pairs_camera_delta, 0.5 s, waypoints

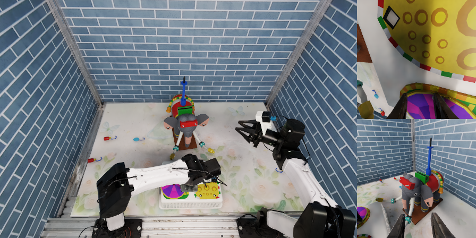R 258 30 736, -87 -36 35, 50 -66 56, 34. L 34 266 782, -9 35 93, 1 94 -35, 36. Camera 882, 1 -64 -77

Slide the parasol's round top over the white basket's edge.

R: position x=+0 y=+0 z=+0 rotation rx=+0.1 ry=-0.1 rz=-0.1 grip=+1 | L: position x=-17 y=+2 z=+1 rotation rx=-1.6 ry=-3.2 rz=+1.5 grip=+1
